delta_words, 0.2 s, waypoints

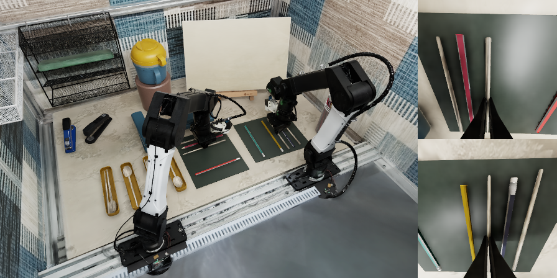R 285 836 805, -2 100 6, 94 0 35, 4. L -15 836 725, 6 100 3, 41 0 -91, 4. Camera 851, 0 74 67, 100 0 0

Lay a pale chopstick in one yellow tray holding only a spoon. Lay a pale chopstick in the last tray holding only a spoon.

R left 1 up 9 near 4 tipnear 2 close 4 L left 3 up 6 near 2 tipnear 1 close 4
